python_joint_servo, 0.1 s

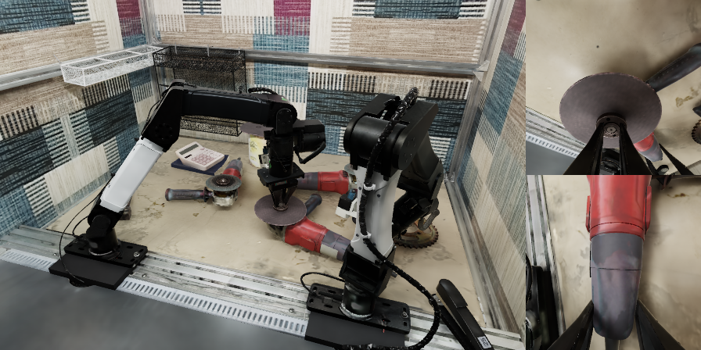R joints -27 81 34 -60 -30 -105, 151 -289 38, -1 55 -83, 95 -25 -17, 48. L joints -63 129 118 -78 -4 -102, 210 -86 107, 7 1 -100, 63 -78 3, 20. Camera -531 -268 600, 84 26 -48, 29 -96 -1
right.servo_j([-0.470, 1.411, 0.600, -1.046, -0.520, -1.828])
right.gripper.move(0.048)
left.servo_j([-1.104, 2.244, 2.064, -1.368, -0.073, -1.785])
left.gripper.move(0.020)

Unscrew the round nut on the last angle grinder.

right.servo_j([-0.458, 1.390, 0.618, -1.060, -0.516, -1.813])
right.gripper.move(0.077)
left.servo_j([-1.108, 2.163, 2.035, -1.363, -0.067, -1.884])
left.gripper.move(0.000)
